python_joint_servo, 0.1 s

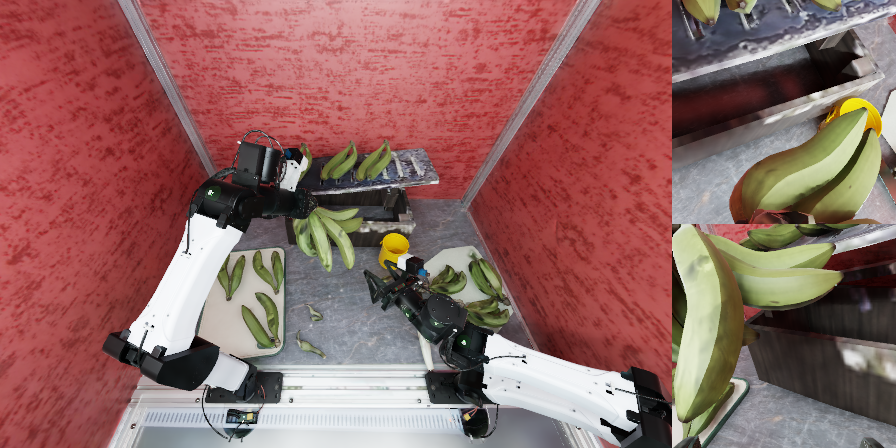R joints 59 53 26 23 25 16, 235 -56 263, 83 56 -6, 53 -81 -23, 65. L joints -20 89 113 -64 14 -8, 356 124 383, 59 -49 -64, -43 -87 26, 25. Camera -51 59 797, 63 -1 -77, 0 -100 1
right.servo_j([1.029, 0.924, 0.460, 0.403, 0.429, 0.274])
right.gripper.move(0.065)
left.servo_j([-0.358, 1.556, 1.968, -1.123, 0.249, -0.141])
left.gripper.move(0.025)

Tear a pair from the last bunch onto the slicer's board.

right.servo_j([1.010, 0.951, 0.467, 0.493, 0.348, 0.304])
left.servo_j([-0.382, 1.600, 1.979, -1.094, 0.232, -0.177])
left.gripper.move(0.014)
